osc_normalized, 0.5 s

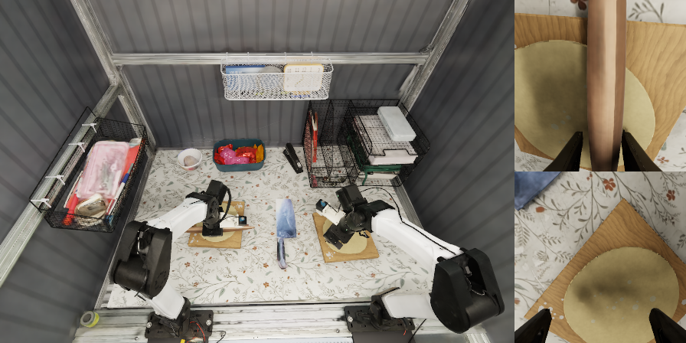R 262 -220 79, 26 9 -96, 70 -70 13, 88. L 299 215 46, 19 1 -98, -98 -1 -19, 35. Camera -117 65 882, 63 -1 -77, -2 -100 -1

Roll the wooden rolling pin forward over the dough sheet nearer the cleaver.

[0.000, 0.000, 0.000, 0.000, 0.000, 0.000, -1.00, 0.205, -0.006, 0.006, -0.002, -0.003, -0.002, 0.23]
